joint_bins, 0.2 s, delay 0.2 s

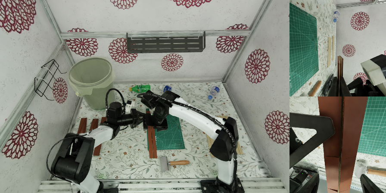R joints 46 114 110 -77 -12 48, 261 19 179, -1 25 -97, -1 -97 -25, 70. L joints -19 96 45 27 53 -68, 338 42 178, 25 -94 -23, 0 -24 97, 4. Camera -104 68 878, 64 -3 -77, -7 -100 -2

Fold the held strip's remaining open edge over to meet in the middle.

129 128 124 132 128 129 190 128 128 128 128 128 128 0
